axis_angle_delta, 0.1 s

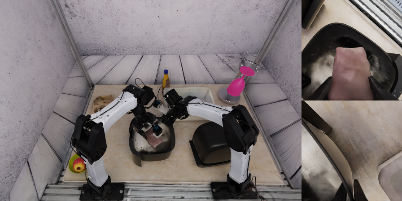R 342 -3 101, 21 40 -89, 82 -57 -5, 9. L 220 75 180, -27 -31 -91, -66 75 -6, 53. Camera -176 53 880, 65 2 -76, 0 -100 -3

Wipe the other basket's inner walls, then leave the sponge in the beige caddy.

right position: -0.3 0.5 -0.1; rotation: 0.49 0.48 -0.73 2.1; gripper: 0.0
left position: -0.5 0.2 -0.1; rotation: 0.37 0.93 0.04 1.6; gripper: 1.3
